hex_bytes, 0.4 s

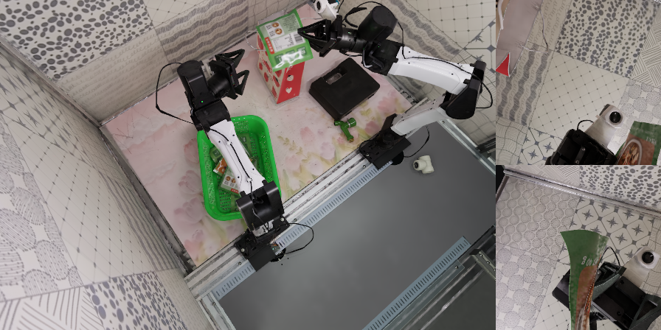R 145 581 552, -98 -18 0, -18 96 22, 3. L -11 643 504, 62 13 78, -19 -93 31, 59. Camera 1033, 1 95 31, 100 -1 0

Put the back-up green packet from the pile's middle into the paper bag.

AED9477C63B48E45B6FFF90B2F68D6C62AB8614549
